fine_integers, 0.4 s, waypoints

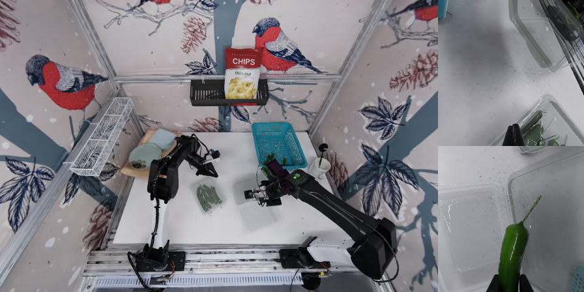R 213 -130 151, 17 29 -94, 97 11 20, 15. L 348 70 120, -36 -77 -53, -92 19 35, 0. Camera -107 60 898, 64 -1 -77, -2 -100 0
21300,-13012,15058,-19890,-22939,-5081,1452,34797,7019,12047,15092,-15369,4149,0

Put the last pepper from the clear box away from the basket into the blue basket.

26771,-16064,22803,-19619,-23291,-5002,1320,34121,-3011,12167,12116,-17941,6008,0
